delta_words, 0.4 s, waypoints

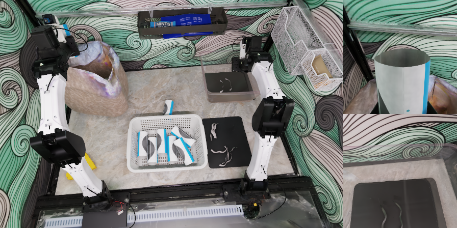R 330 735 689, 1 78 62, 100 0 -2, 52. L -425 518 628, -21 34 92, 97 0 23, 40. Camera 919, -1 87 49, 100 2 0

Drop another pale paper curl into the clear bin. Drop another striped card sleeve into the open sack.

R up 10 near 50 tipnear 4 cw 8 close 9 L right 10 down 6 near 8 tipnear 4 tipright 1 open 39
